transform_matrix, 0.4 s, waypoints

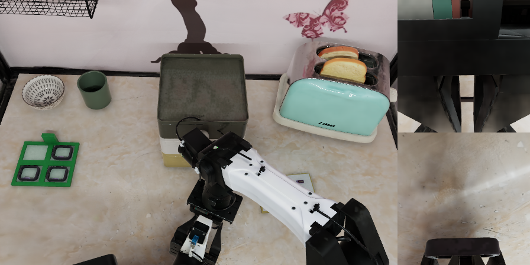R 276 -36 81, -16 9 -98, -42 -91 -2, 13. L 271 -32 75, 90 -41 -16, -42 -91 -3, 49. Camera 5 0 867, 54 -1 -84, 1 -100 2
right matrix: 0.895 -0.417 -0.159 0.276 -0.406 -0.909 0.094 -0.036 -0.184 -0.020 -0.983 0.081; gripper: 0.013
left matrix: 0.132 -0.417 0.899 0.271 -0.095 -0.908 -0.407 -0.032 0.987 -0.032 -0.160 0.075; gripper: 0.049

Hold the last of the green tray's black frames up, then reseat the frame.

right matrix: 0.900 -0.408 -0.151 0.289 -0.400 -0.913 0.084 -0.043 -0.173 -0.015 -0.985 0.057; gripper: 0.000
left matrix: 0.117 -0.417 0.901 0.269 -0.066 -0.909 -0.412 -0.032 0.991 -0.012 -0.134 0.089; gripper: 0.034
